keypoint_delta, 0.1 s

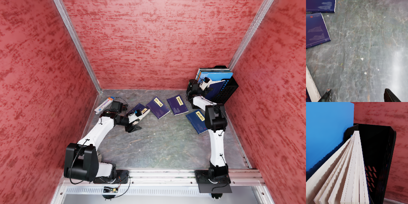R 451 668 680, 96 2 27, 27 -7 -96, 14. L -85 718 395, 74 65 18, 25 -2 -97, 58. Camera 883, 1 78 63, 100 -1 0

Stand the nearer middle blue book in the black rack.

R499533500507495481498500508 L500500500501500496499500504
